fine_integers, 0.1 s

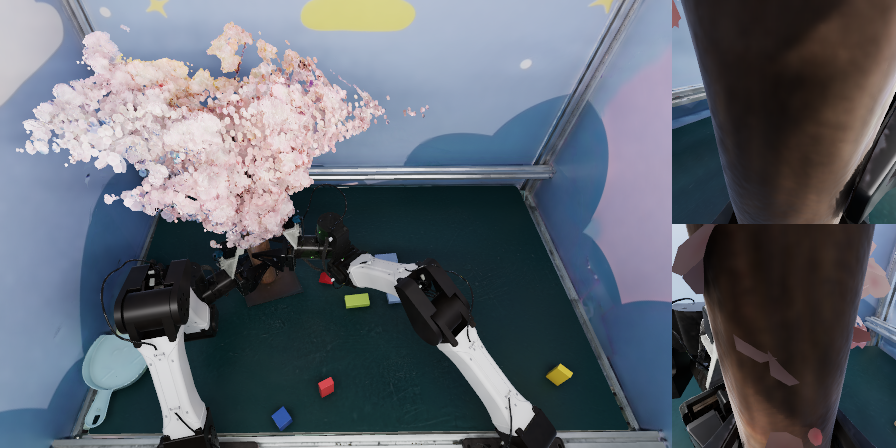R 420 228 144, 4 100 1, 100 -4 -2, 53. L 422 230 93, 66 -75 -2, -75 -66 0, 51. Camera -112 56 876, 63 -1 -77, -1 -100 0
42039,22752,14401,-12385,-11641,-12354,5257,42219,23048,9251,17410,-7875,16990,5138

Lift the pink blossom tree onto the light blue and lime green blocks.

42039,22752,14401,-12385,-11641,-12354,1122,42321,22966,9463,17411,-7874,16993,976
